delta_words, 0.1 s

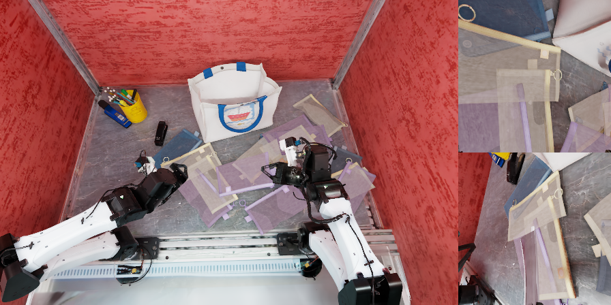R 114 752 333, -77 48 41, 61 76 25, 2. L -186 778 320, 22 68 70, 69 -61 39, 91. Camera 934, -1 88 47, 100 1 0

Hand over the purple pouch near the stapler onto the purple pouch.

R right 34 down 8 near 28 tipnear 6 ccw 7 tipleft 6 close 2 L left 36 down 23 away 16 tipnear 14 cw 5 tipleft 18 open 1
